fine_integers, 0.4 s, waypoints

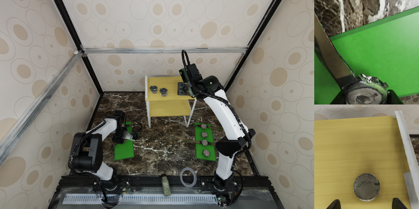R 410 -106 379, 73 1 -68, 2 -100 0, 58. L 254 285 48, 2 1 -100, -99 15 -2, 47. Camera -119 53 876, 64 0 -77, 0 -100 1
41004,-10646,37870,-28778,-255,-12508,5785,25392,28530,4808,-20413,23661,-113,4690

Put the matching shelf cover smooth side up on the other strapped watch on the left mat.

40945,-10964,37840,-28880,-149,-12487,5716,24487,28509,4596,-20576,23820,292,4135
